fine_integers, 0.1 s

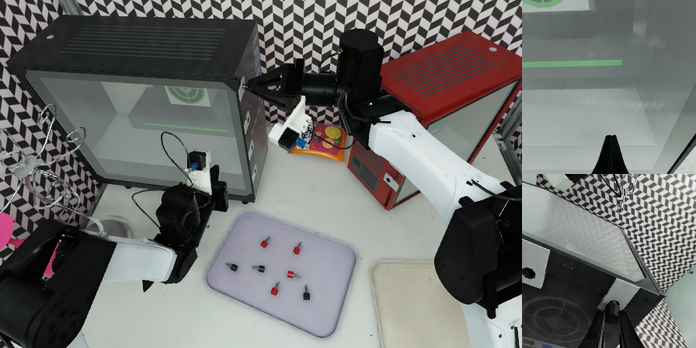R 498 61 359, 15 99 0, -45 7 89, 14. L 470 169 151, 98 -16 -12, -16 -99 0, 0. Camera 2 -2 725, 62 9 -78, 5 -100 -8
49753,6126,35941,-3208,19367,18587,1369,46963,16944,15143,22708,-1832,20048,0

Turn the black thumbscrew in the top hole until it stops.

49804,6611,36225,255,20904,20895,707,47182,16920,15162,22706,-1808,20087,0
